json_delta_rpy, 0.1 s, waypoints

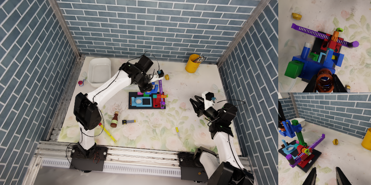R 297 -263 197, 78 58 -21, 60 -80 -1, 33. L 348 -6 207, 22 -43 -88, -92 -40 -4, 27. Camera -107 35 911, 51 2 -86, 7 -100 2

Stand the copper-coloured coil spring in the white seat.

{"right": {"position": {"x": 0.0, "y": 0.3, "z": 0.0}, "rotation": {"roll": -0.1, "pitch": 0.1, "yaw": 0.3}}, "left": {"position": {"x": 0.2, "y": 2.5, "z": -2.0}, "rotation": {"roll": 0.0, "pitch": 0.4, "yaw": 0.2}, "grip": 0.18}}
